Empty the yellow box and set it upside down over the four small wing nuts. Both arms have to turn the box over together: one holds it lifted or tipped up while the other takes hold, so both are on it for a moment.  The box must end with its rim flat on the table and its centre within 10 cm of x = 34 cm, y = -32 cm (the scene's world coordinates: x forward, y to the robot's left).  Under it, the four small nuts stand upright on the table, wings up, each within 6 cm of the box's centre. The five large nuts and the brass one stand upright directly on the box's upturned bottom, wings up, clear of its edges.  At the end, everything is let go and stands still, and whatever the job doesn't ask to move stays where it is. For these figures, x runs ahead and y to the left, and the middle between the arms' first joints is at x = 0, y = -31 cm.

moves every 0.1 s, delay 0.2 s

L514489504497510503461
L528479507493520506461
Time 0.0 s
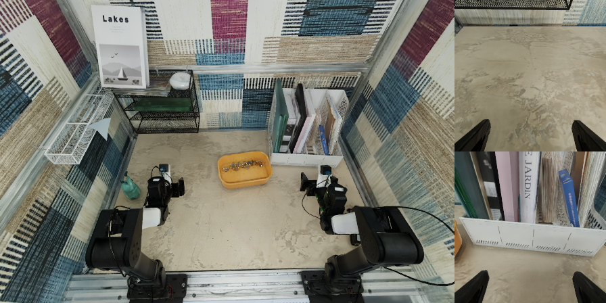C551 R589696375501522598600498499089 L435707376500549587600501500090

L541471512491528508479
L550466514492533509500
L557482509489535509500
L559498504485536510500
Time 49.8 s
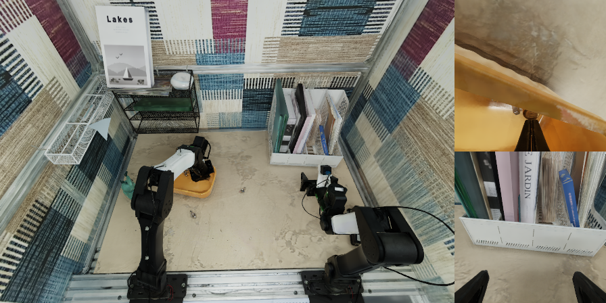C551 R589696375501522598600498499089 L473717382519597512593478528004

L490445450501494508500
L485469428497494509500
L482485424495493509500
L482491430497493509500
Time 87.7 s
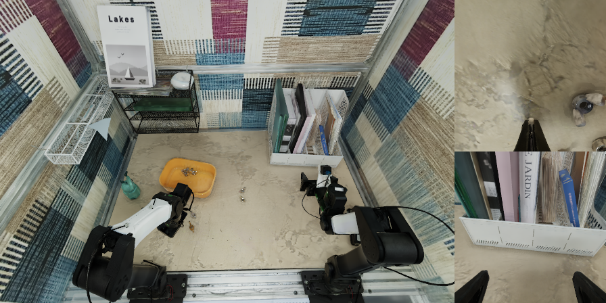C551 R589696375501522598600498499089 L440719326478597506546505588005

L498500503503499501500
L497500501502499502500
L497500501502499502500
L497500500
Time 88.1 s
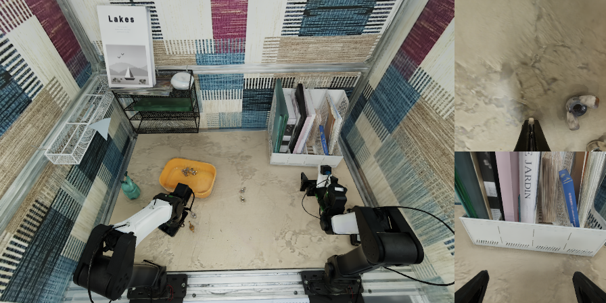C551 R589696375501522598600498499089 L440720328479597508546503588005

L497500499
L498499499
hold
L500498501
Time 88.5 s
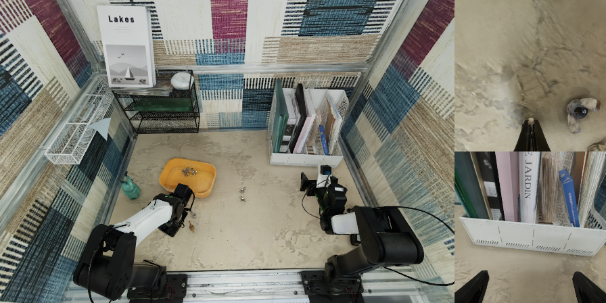C551 R589696375501522598600498499089 L440720328477597509546503589005

hold
hold
hold
hold
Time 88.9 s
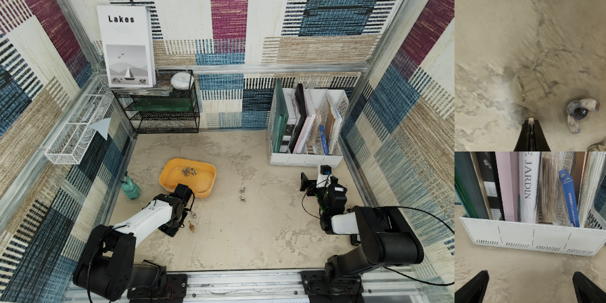C551 R589696375501522598600498499089 L439720328477597510546502589005

hold
L500500500500500500514
L500499500500500500514
L500490500500500500510
L500480500
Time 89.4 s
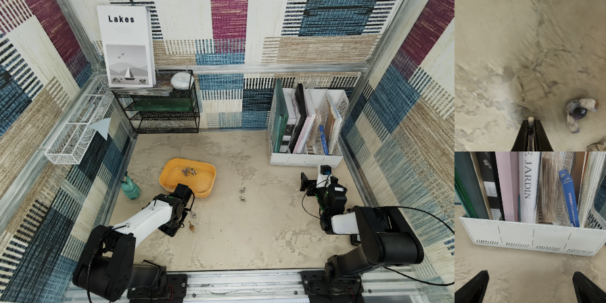C551 R589696375501522598600498499089 L440720328477597510546502589017

L500460500502497499500
L501443502503495499500
L504444516504492498500
L507454526503490499500
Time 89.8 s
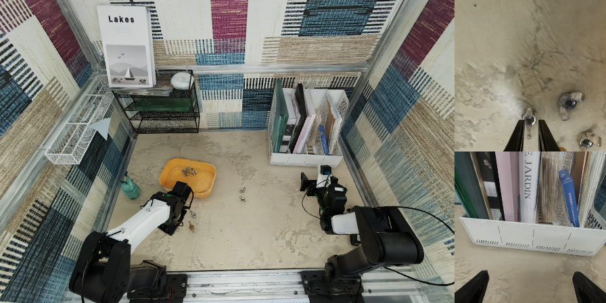C551 R589696375501522598600498499089 L440710330478597514544497590017

L509477540501489500500
L512493550501489500500
L514501558502489499500
L515501564505489498500
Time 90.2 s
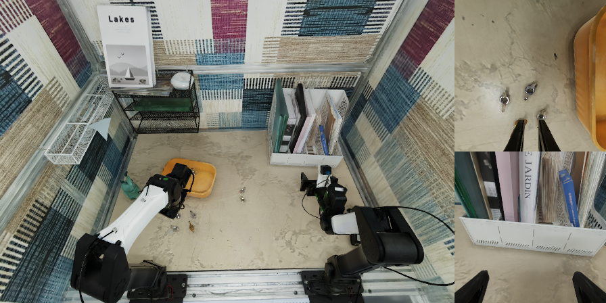C551 R589696375501522598600498499089 L444698342478596517536492593017

L516498570507489498500
L516498572508489498500
L515499571508489498500
L514501569507489498500
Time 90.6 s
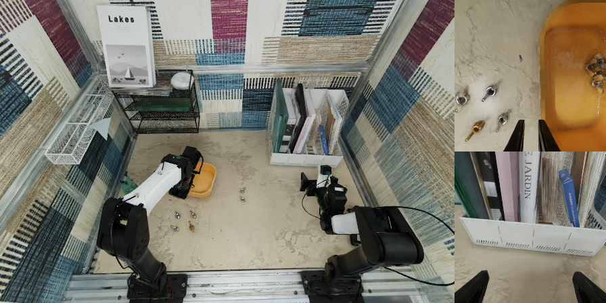C551 R589696375501522598600498499089 L450699362478596519527487595017

L513503568507489498500
L512504567506489498500
L506520548503490499500
L501534532501492500500
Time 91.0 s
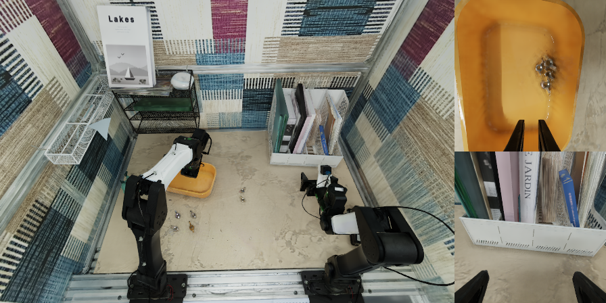C551 R589696375501522598600498499089 L457698386479594527518477596017

L496531513498495501500
L495521509499496500500
L495511507
L495507506
